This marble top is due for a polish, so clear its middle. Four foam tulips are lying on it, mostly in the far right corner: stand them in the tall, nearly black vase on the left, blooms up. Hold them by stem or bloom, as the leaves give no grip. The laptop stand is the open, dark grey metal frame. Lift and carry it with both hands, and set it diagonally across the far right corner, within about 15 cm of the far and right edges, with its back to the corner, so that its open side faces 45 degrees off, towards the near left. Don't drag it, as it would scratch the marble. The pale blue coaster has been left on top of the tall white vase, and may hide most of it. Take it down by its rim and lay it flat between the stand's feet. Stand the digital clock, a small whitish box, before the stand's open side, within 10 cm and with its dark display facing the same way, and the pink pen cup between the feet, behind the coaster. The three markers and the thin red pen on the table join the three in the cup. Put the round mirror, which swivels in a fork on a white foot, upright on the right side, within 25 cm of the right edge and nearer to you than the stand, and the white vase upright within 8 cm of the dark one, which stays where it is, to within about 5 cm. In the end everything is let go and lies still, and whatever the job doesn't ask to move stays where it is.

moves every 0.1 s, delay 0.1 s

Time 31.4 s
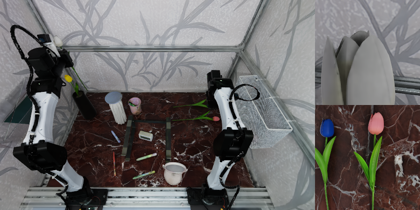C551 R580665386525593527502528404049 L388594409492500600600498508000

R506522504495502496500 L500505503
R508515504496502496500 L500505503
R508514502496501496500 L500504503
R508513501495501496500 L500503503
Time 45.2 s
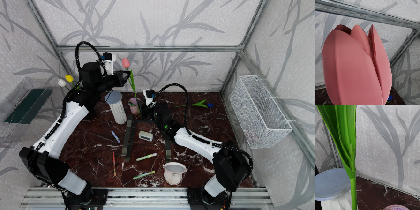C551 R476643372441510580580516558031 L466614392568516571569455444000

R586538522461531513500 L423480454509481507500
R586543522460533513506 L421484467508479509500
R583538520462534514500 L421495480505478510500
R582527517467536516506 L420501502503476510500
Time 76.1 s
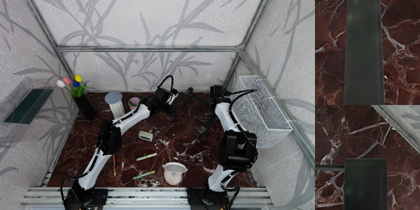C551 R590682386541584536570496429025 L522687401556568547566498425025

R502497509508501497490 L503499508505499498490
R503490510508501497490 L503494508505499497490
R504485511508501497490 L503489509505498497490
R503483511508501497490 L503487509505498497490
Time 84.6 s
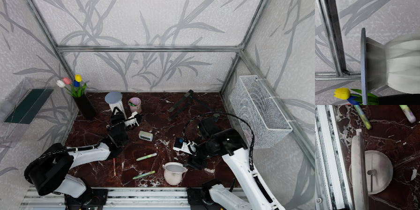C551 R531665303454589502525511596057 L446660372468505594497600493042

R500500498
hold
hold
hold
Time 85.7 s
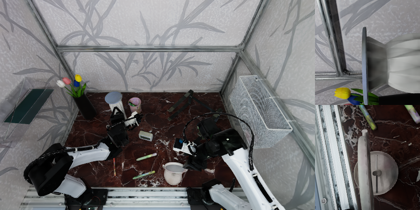C551 R531665302453588500524513596057 L446660372468505594497600493042

R480516511509501499500 L497498518
R482518512509502500500 L496499522
R485518513507503501500 L497502522
R485518513506503501500 L498508520498502502500
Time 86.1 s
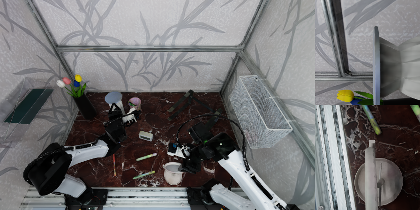C551 R525671301454589499520512597057 L442656376468504595499600496042

R488515511505502500500 L501512518497502502500
R490512509505501500500 L501513517497501502500
R494506509505502500500 L501511515497501502500
R496503508505501500500 L500510514
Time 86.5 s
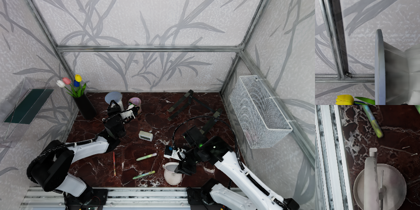C551 R523676301454589498519512597057 L441656381468504595499600495042

R498500508505501500500 L501510510
R499499508505501500500 L502511507498500501500
R499499508505501500478 L504511505498500501479
R499499508505501500478 L504511504498500501479
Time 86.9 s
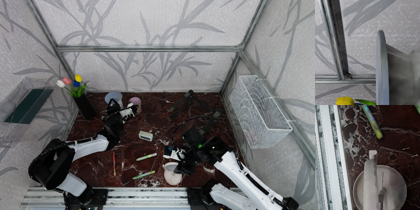C551 R522677301454589498519512597052 L439656383467504594498600495037

R499499508505501500489 L504510503498500501489
R499500507504501500500 L504509503
R500500504 L503508502
R500500502 L501504501
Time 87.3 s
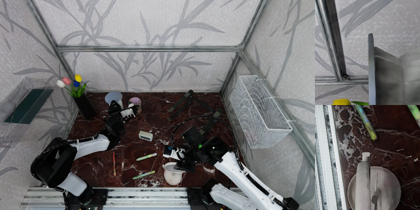C551 R522677302454589501520509598036 L440658384467505594497600493021

R500500501501501500464 L500500500500500500479
R500500500500500500464 L500499500501500499479
R500500500500500500486 L500500500501500499494
R500500500500500500491
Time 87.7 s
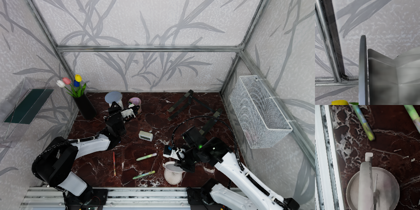C551 R522677303454589503520507598010 L440659384467506594497600493004

R500500500500500500491
R500500500500500500491
L500500499500500500496
R501501499499500499491 L500501499499500501496
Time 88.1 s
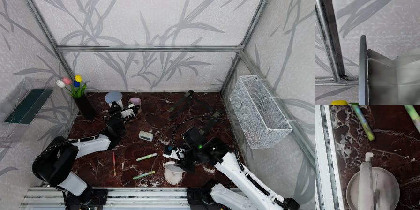C551 R522677303454589503520507598010 L440659385467506594497600493004

R502495497498500499491 L499497499498500502496
R503489495497500498491 L499492499497500502496
R505477496497501498491 L509484497496502502496
R506464497498503499491 L520475494496505502496
R516463503500511501491 L541474488496511502496
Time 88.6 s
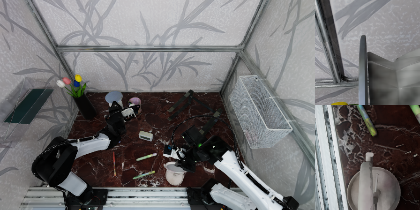C551 R523675302457590501521509597010 L442658385468507594496599491004

R527470508501520502491 L558479483496515502496
R541482512500528501491 L568490481494519503496
R546487511500531501491 L571497481493520504496
R547488513501532502491 L571503484492521504496
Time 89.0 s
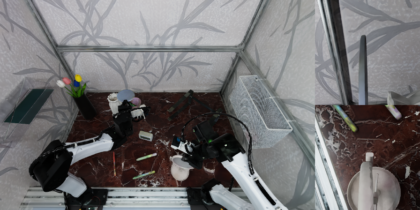C551 R531668307458590512543508590010 L461651380484509598494599490004

R546488514502531502491 L574508486492522504496
R545488516502531502491 L577518488491524505496
R543487516503531502491 L578523488490525505496
R544486518504533503491 L577527489491526505496
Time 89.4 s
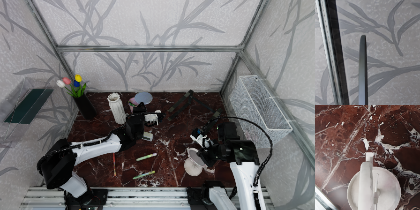C551 R546667312467590528574506567010 L481651376504513599491599487004

R546486520504535503491 L576527489491527504496
R549486522504537503491 L573532490491527503496
R551485525505538502491 L572535491491527503496
R554484527506539501491 L569539492491527503496
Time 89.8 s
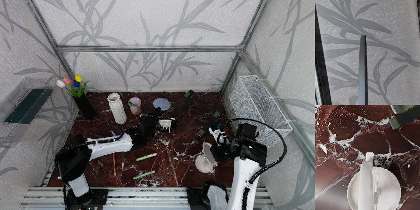C551 R562666317481591538595507530010 L504659374527522594483597482004

R557483528507540499491 L567542493492527503496
R550488526508533497491 L563545494492527503496
R543493524508526496491 L560547495492527502496
R527504518508514496491 L556549497492526502496
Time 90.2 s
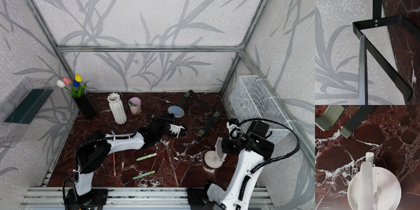C551 R577666324496591541599509491010 L523674374548531582475594478004

R515514512507506497491 L551550500493525502496
R506518507505501498491 L544549504494521501497
R504513506505500498491 L535548509496517501496
R505506508506500497491 L521539509498510501497
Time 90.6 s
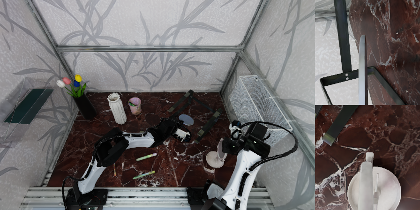C551 R582674326500591541598509480010 L541695375565541564467591475004

R506504509506500496491 L510528507501505500496
R505502507506500497491 L504511503502503499497
R503504506505500498491 L504498502503502498496
R502503504503500499491 L503493502503502498497
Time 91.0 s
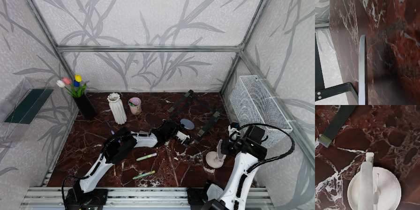C551 R582677327501590543598508480010 L543707377566545560464589473004

R502503504 L503493502503502499497
R502502503 L502495502
R502502502 L502495502
R502501502 L502495502
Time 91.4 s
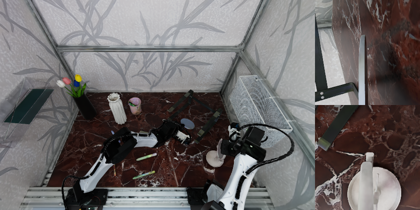C551 R582677327502589545598507481010 L543706377567544560465590474004

R501501502 L502496502
R501501502 L501497502
hold
hold
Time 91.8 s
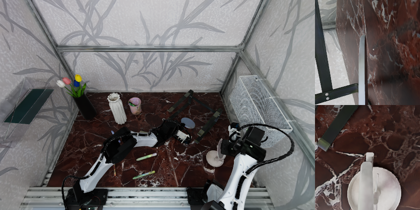C551 R582677327502589546598507481010 L544705377568542560465591476004

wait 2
L500506500
L500510500
L499516499499499501496
L499520499498499502496
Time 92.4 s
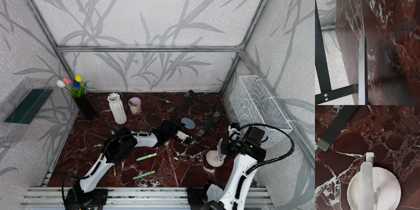C551 R582677327503589546598507480010 L544707377568542560465590476004

L498517498496499503508
L497514498495499504500
L497511497494499505514
L496513497493499507500
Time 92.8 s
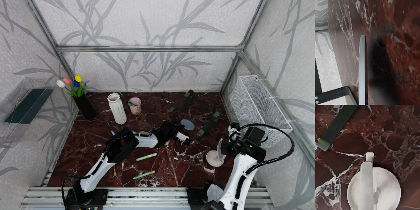C551 R582677328503589546598507480010 L544710377568544559463590475007

L496514496492499508496
L495515496492499508490
L495515495492499508500
L493518494491499508500
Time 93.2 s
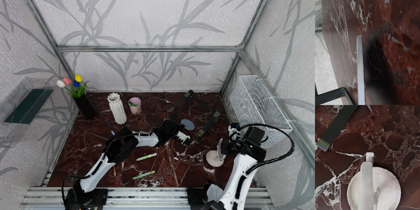C551 R582677328503589546598507480010 L544710378566548558460588473005

R500500501501500500522 L492520493490499509500
R500500501501500500522 L491522493490499510500
R500500501500500500530 L491523492490499511500
R499498500500500500513 L490524492489500511500
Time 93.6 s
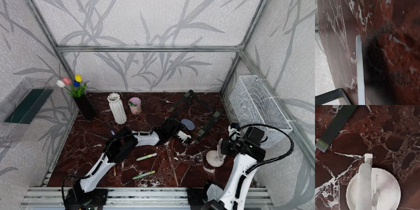C551 R583678328503589546598507480033 L545710378565551557458586471006

R498498499500500501520 L490525491489499511505
R497498498499500501514 L489525490490499510505
R495493494498499501507 L486522488491499508505
R493488491498498502500 L486515487494499505500
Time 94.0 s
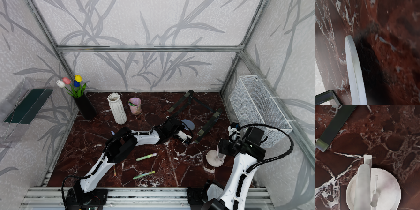C551 R583679328502589545598508480056 L544712378561557554453582467010

R494473487497499502500 L481508483494499504500
R494462485497499502500 L476501478495499502500
R494458489498499500500 L471473478495496495506
R491463493497498499500 L465455477493493489506
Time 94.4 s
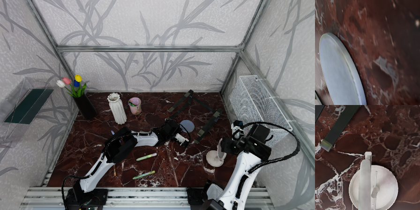C551 R583670327503589546598507479056 L539717374559562552450579464013

R470482509496488497500 L455436485492487478515
R452497525496479495500 L447422494491482469512
R435509533495470494507 L437421500490479464520
R436511536496469493507 L433424502490477462514
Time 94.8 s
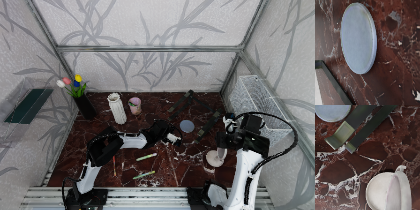C551 R570662331496589546600504500057 L524703370562556555469582452032

R438514538496469492507 L431433499489477461521
R438513539498468492500 L430440496488477460514
R437509540500468492500 L426447495488477459523
R435503540503467493500 L423451496488476458516
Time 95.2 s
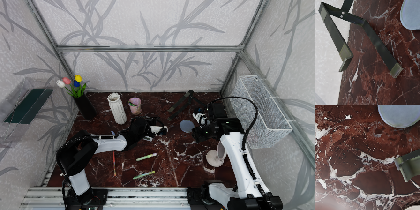C551 R547670340483593532592503540065 L500685371563539567512581442060

R434504537504468493500 L420459495488476456524
R433509534503469493500 L418465495488476455516
R432515527502473494500 L417476494488476455515
R432517524502475495500 L417482494488476454507
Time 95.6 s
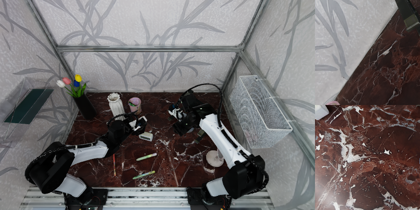C551 R525675350478595523573501569065 L472674371556522580557561444088

R432521517502478495500 L418492494488476455500
R431524513502480496500 L418498494489477455500
R438524508502483496500 L423507496491478461500
R446522506502485496500 L428513497492480466500
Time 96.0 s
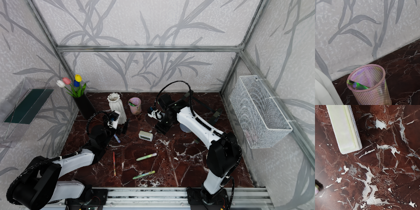C551 R502684354476596515554501584065 L444672371537511592589524461093

R463514506502490497500 L455514505495487480500
R475507506503493497500 L479512511497493491500
R488502504503496498500 L498510509498499497500
R495499504503498498500 L502505504
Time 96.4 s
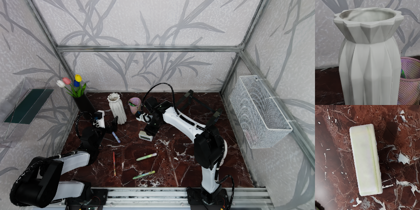C551 R490690355476596511545501589065 L428676373523510597597505476093

R499498502502498498500 L502496500
R500499502502498497500 L502495498
R500499502502498497500 L502497498
R500499502502498497500 L501498498
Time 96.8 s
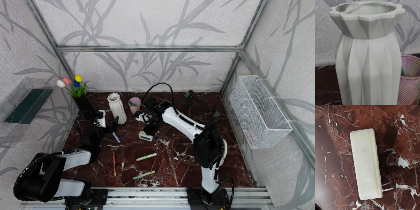C551 R489690355475596512544500590065 L429678375524511596597504476093

L500498498
R502501499 L500498498
R502502498 L500498498
R502502498 L500498499
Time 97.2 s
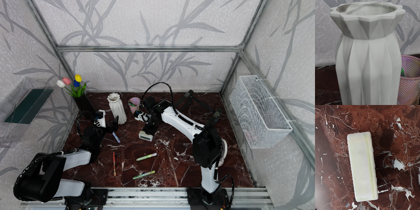C551 R488689356477596514542497591065 L429678375524510597597503476093

hold
hold
L500502499
L500502499
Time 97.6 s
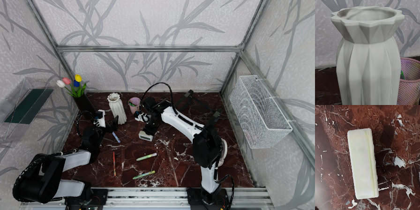C551 R489690355478597513542497591065 L429677375524509597597503476093

L500503499
L500504499
L500504500
L500504500
L500504500
L500503500
L500503500
L500503500
L500502500
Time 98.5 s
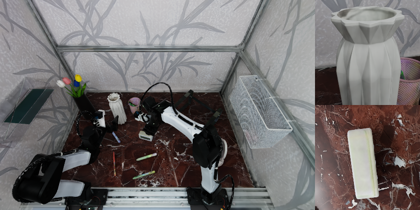C551 R489690355478597513542497591065 L429677375524510597597503476093

L500502500
L500502500
R495505504501501502500 L502502508
R490510508502501503500 L504501517
R482525511502500503500 L508502529
R476541512 L510496538
R479547508 L509493538504500500500
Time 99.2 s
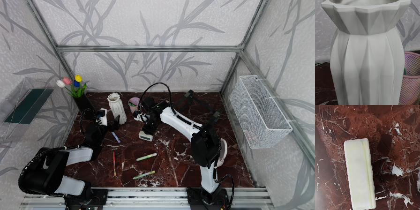C551 R486693357476596515542496591065 L430681380524514596597503475093

R484545506 L506491534504500500500
R490536506 L505489530505500499500
R492529507502501502500 L505489530505500499500
R494526506 L504492526504500499500
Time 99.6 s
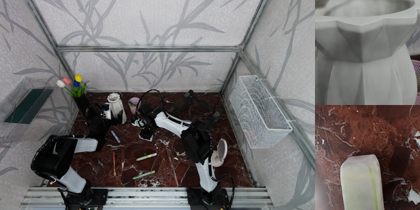C551 R482707358477597512541498591065 L433682390525514596597503475093

R496525503501501500500 L504492523504500500500
R499518501 L502491515504500500500
R500511501500501500500 L501491509504500500500
R501506501500501500489 L500492505503500500500
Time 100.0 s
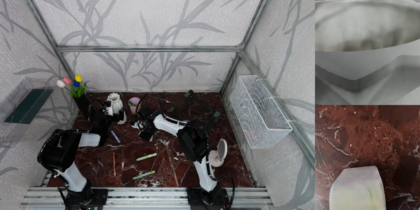C551 R481713358477597512540498591065 L434682396525514596597503475093

R501505501500501500489 L500492505503500500500
R502505500500501500494 L500492505503500500500
R502505501 L500492505503500500500
R502505501 L500493504
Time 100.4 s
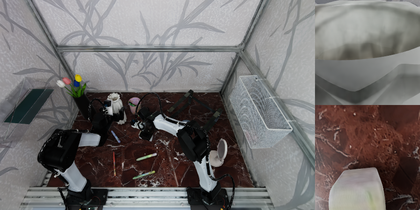C551 R481713358477596513540498591055 L434681396525513596597503475093

R502504500 L500496502
R502503500500501500485 L500498501502500500488
R502502500500501499485 L501498501501500500488
R501501501500501500492 L501499500501500500493
